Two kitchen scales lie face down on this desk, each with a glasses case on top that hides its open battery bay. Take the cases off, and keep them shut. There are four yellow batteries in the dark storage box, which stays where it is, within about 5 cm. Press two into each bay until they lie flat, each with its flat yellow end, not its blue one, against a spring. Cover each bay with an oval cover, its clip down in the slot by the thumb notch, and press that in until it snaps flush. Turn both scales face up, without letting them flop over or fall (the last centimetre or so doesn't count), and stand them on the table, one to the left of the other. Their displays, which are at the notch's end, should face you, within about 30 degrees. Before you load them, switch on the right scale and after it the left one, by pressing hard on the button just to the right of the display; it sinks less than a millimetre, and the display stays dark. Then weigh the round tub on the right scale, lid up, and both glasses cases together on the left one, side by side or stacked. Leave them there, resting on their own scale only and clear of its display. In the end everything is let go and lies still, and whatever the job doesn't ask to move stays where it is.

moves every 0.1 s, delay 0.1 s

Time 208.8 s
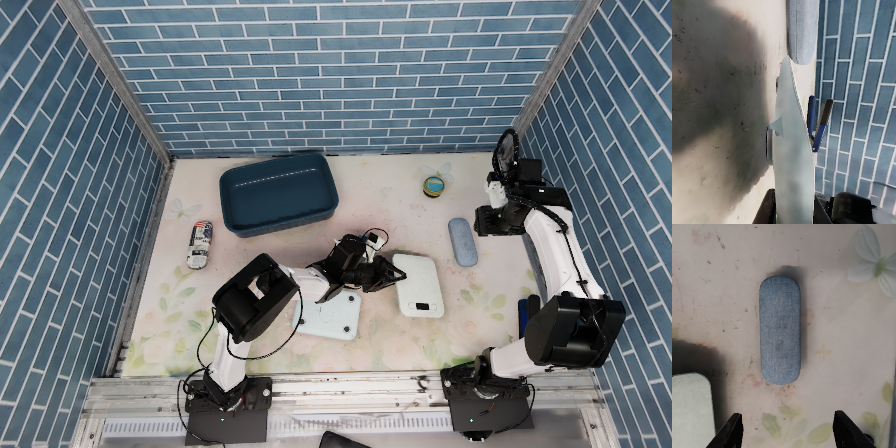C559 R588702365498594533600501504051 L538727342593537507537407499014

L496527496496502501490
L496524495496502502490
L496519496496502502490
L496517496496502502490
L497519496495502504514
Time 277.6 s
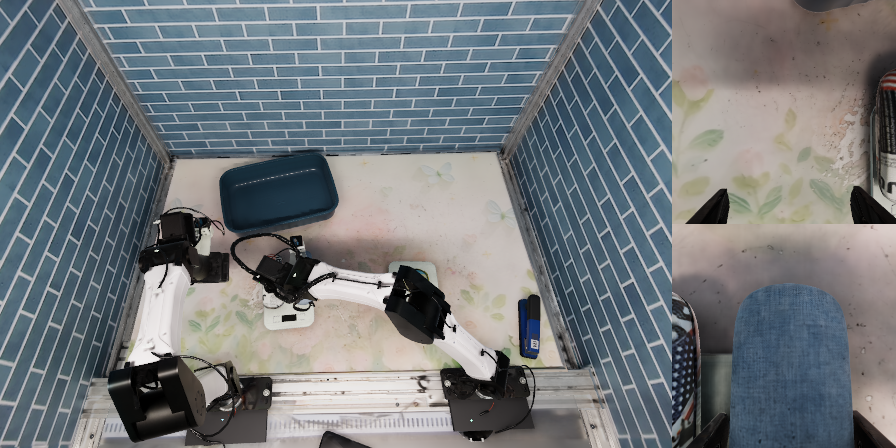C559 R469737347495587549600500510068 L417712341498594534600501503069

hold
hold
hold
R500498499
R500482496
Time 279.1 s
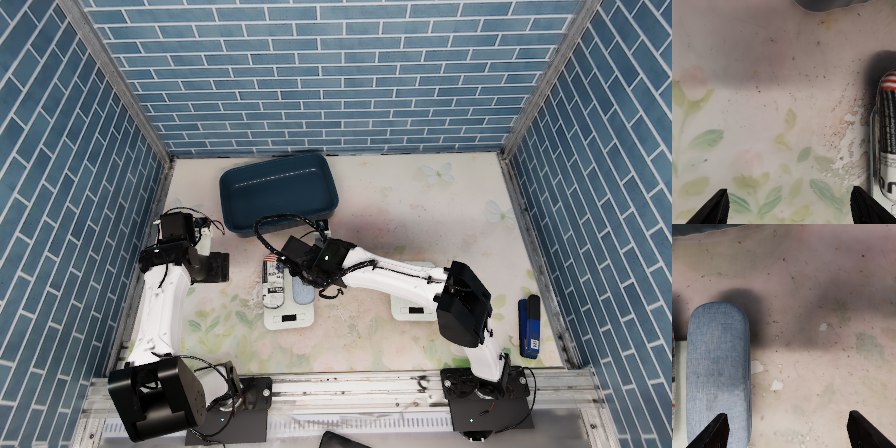C559 R490717345499589545600498508068 L417712341498594534600501503069

R531490499496500498500
R532492499496500499500
R535497497495500498500
R543500497494500497500
R545498499496500499500
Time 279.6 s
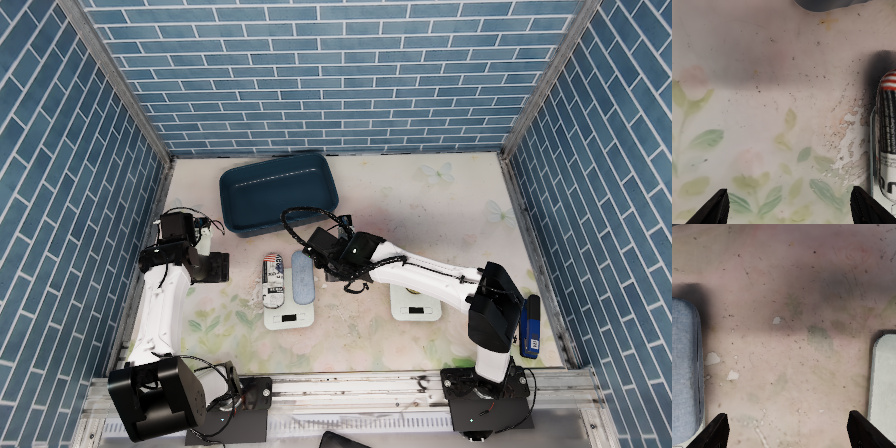C559 R505713345501591542600496506068 L417712341498594534600501503069

R545498499496499500500
R543499499497499500500
R526501500497499501500
R525503501498498501500
R528505500497498501500
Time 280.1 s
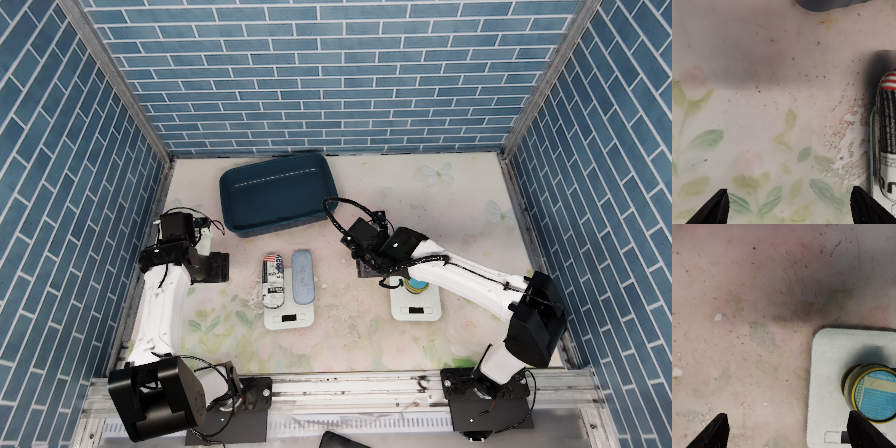C559 R521711345501592540600496505068 L417712341498594534600501503069

R539505500497499501500
R528501501
R526500501498498502500
R527503501498497501500
R537506500497498501500
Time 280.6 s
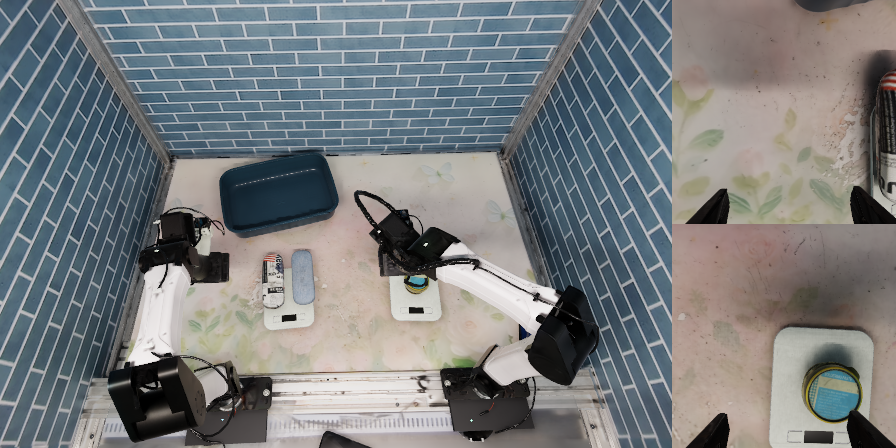C559 R536711346501592539600497505068 L417712341498594534600501503069

R527504501497498501500
R525502501498497501500
R527503501497497501500
R537505499496497501500
R528503500497498501500
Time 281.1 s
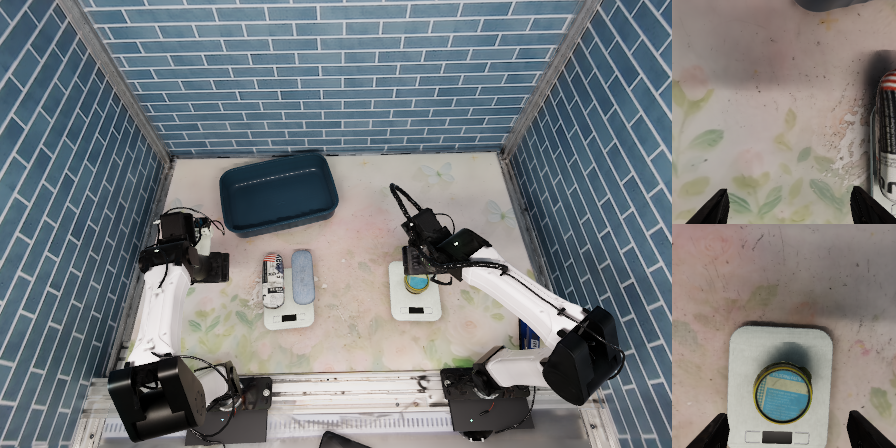C559 R552711347502593538600497502068 L417712341498594534600501503069

R525502499497496501500
R527504499497496501500
R536506499496497502500
R527504499497497502500
R524503500497495502500
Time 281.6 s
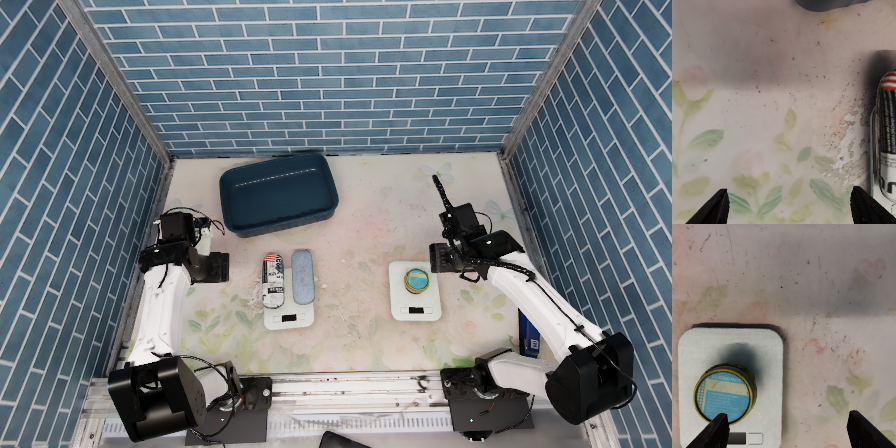C559 R567711347502593537600498499068 L417712341498594534600501503069

R527504500497494502500
R533505499496496502500
R525504499497496502500
R517503499497494502500
R514504499497494503500
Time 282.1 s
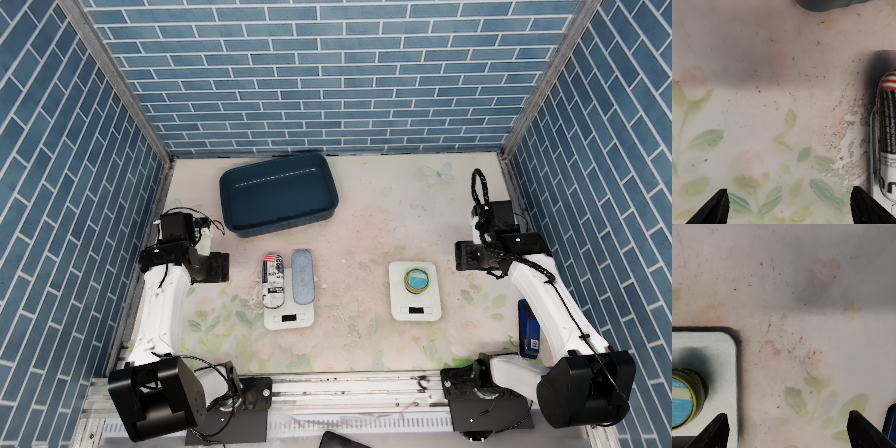C559 R579711348503593536600497501068 L417712341498594534600501503069

R515504499497496503500
R513504499497496503500
R508504499497496503500
R505504499497496503500
R504504500497497503500
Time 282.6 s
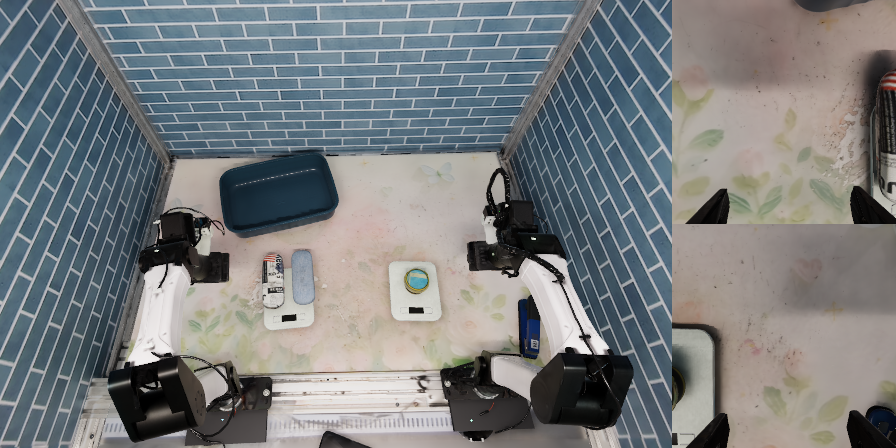C559 R586711347502593536600497502068 L417712341498594534600501503069

R504504500497497503500
R504504501497498504500
R504504501497498504500
R501504501497498504500
R498503501497498504500
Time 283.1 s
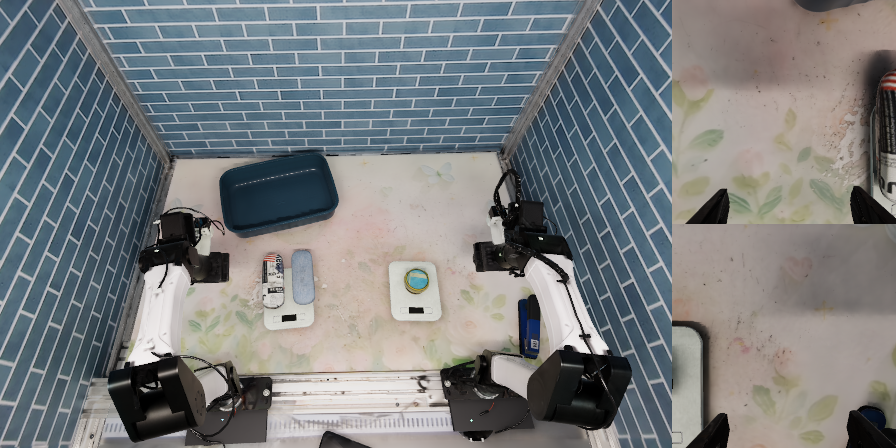C559 R590711347502594535600497503068 L417712341498594534600501503069

R496503502497498504500
R496502502497499504500
R497502502498499504500
R497501503498500503500
R497500503499500503500
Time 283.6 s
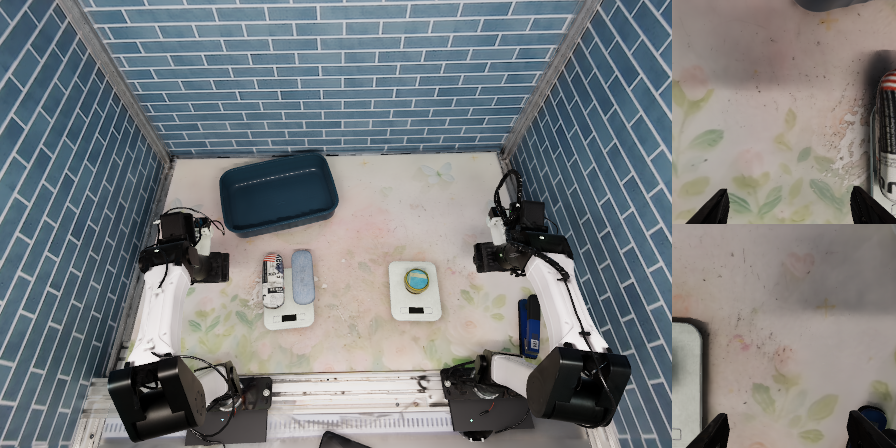C559 R589712347500594533600498504068 L417712341498594534600501503069

R498499503
R498499501
hold
hold
hold
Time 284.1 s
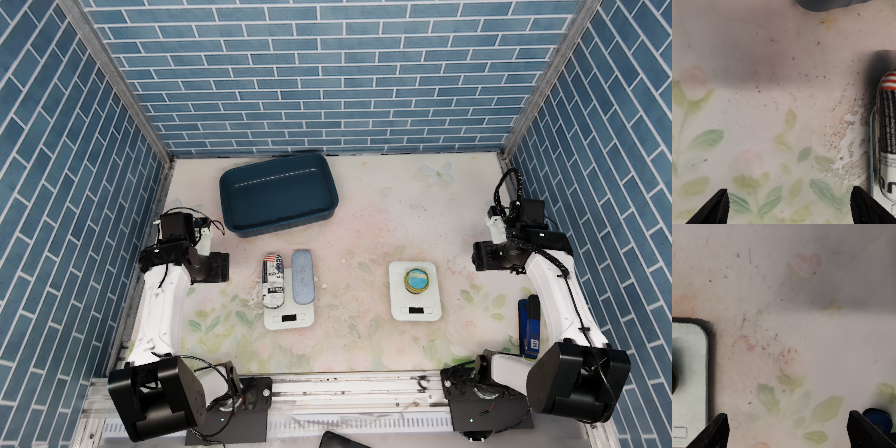C559 R589712347498594533600500505068 L417712341498594534600501503069

hold
hold
hold
hold
hold
